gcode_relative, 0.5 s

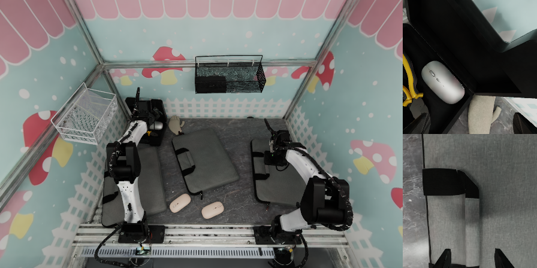R 329 -327 102, 32 -4 -95, -12 -99 0, 42. L 594 337 172, 78 12 -62, 50 -71 49, 80. Camera -124 34 883, 63 1 -77, 1 -100 0

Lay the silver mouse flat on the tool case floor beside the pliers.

T1 G91 G1 X0.0 Y0.0 Z0.0 A0.0 B0.0 C0.0 S41.6
T2 G91 G1 X16.8 Y0.4 Z-23.8 A-15.5 B6.7 C20.5 S71.6
